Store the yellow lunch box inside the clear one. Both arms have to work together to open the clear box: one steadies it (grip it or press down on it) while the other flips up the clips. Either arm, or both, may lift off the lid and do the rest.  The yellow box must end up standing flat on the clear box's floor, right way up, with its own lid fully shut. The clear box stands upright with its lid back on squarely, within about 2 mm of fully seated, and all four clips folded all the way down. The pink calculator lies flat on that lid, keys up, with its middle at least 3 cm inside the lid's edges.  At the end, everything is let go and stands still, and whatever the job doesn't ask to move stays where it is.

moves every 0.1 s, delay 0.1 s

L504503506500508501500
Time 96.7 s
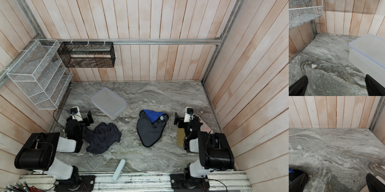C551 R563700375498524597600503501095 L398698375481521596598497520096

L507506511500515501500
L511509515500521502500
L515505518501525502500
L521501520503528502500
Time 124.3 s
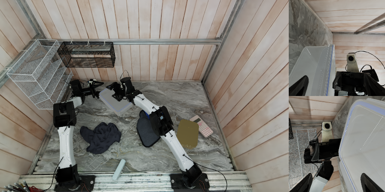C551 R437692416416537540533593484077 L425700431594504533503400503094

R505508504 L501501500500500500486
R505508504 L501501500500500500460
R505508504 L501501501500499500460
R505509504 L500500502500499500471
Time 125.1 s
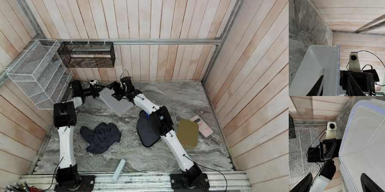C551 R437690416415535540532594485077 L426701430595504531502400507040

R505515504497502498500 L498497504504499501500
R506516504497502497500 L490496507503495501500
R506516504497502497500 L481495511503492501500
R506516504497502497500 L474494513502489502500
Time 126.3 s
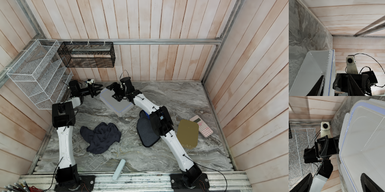C551 R438692415416538539534592482077 L421699432593504537503400502039

R501492505 L469498515498486501500
R501492505 L470501513496487501500
R501492506503501502500 L471502512495487500500
R501492506503501502500 L471504512495487500500
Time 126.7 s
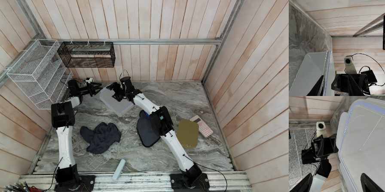C551 R438692415417540538535592481077 L420697433592503538504400499039

R500492506503501502500 L472506512495488500500
R500492506503501502500 L473508511494488500500
R500492506503501502500 L476509510494489500500
R501492506503501502500 L484508507495492500500
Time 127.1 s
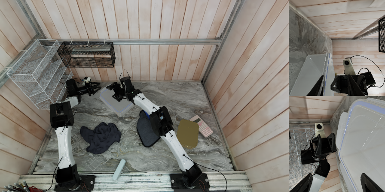C551 R438692415417540538535592481077 L415696434590504543504400500039

R500493505503501502500 L494506504496496500500
R501494505503501502500 L502504501
R501494505503501502500 L504503499
R501494504 L504501499
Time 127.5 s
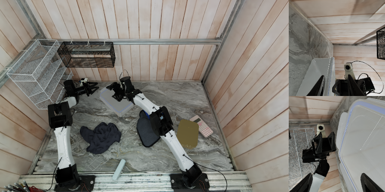C551 R438692415417540538535592481077 L411698436587506549504400504039

R501495504 L503500499
R501495503 L502499499
R501495502 L502499499
R500495501 L502499499
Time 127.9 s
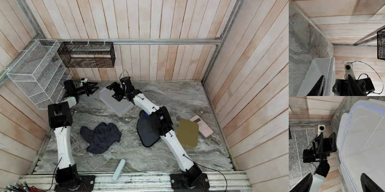C551 R437692415416539539535592482077 L411698436587506550504400504039

R500495500 L502499499
R500495500 L502499499
R501496500 L502499499
R501496500 L502500499
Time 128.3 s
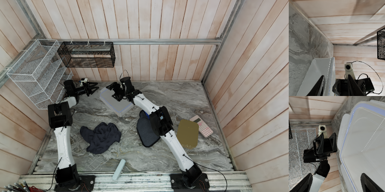C551 R437692415416538539534592483077 L411698436587506549504400504039

R501496500 L502500499
R500496500
R500496499
R501496500
R501496500
R501496500
R500496499
R513489502499499499476 L507488500498500505488
R527483504498499499476 L515476500496500510488
